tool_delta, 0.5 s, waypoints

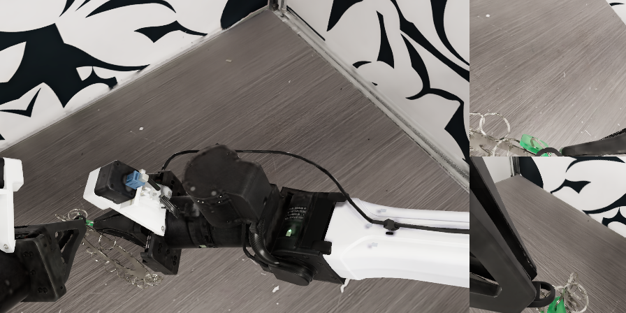R -154 523 213, -95 31 10, 11 0 99, 2. L -189 504 197, 35 60 72, 90 -42 -10, 17. Camera 753, 0 86 50, 100 0 0

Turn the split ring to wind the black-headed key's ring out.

R505509509497513501498 L503497503498494502484
